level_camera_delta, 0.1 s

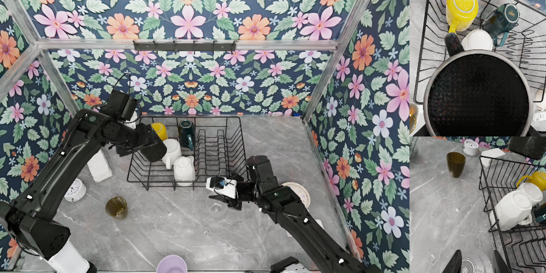R 33 710 352, -81 52 27, 14 -26 95, 34. L -191 624 474, 27 87 41, 92 -35 16, 75. Camera 900, 1 78 63, 100 -1 0

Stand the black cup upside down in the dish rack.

R517534490475514473501 L492510505501507524460
